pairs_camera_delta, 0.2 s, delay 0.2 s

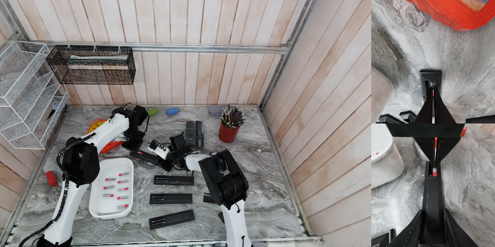R -132 170 971, -73 17 66, 37 -71 60, 40. L -234 126 990, -3 64 77, 37 -71 60, 3. Camera 879, 3 -64 -77

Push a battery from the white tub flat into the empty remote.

R: position x=-1 y=+0 z=+0 rotation rx=-0.2 ry=-0.1 rz=+0.0 grip=-12 | L: position x=-6 y=+28 z=+17 rotation rx=-3.6 ry=-1.4 rz=+1.0 grip=-1
